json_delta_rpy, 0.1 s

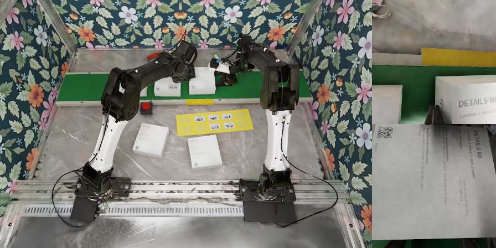R 486 -133 59, 6 68 -73, 99 4 12, 54. L 503 1 57, 49 -21 -85, 5 -96 27, 0. Camera -180 -17 838, 48 2 -88, 3 -100 -1

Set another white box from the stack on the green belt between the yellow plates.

{"right": {"position": {"x": 0.7, "y": -1.3, "z": -0.3}, "rotation": {"roll": -0.2, "pitch": 0.0, "yaw": -0.4}, "grip": 0.59}, "left": {"position": {"x": 0.0, "y": 0.7, "z": -1.1}, "rotation": {"roll": 0.1, "pitch": -0.1, "yaw": 0.3}}}
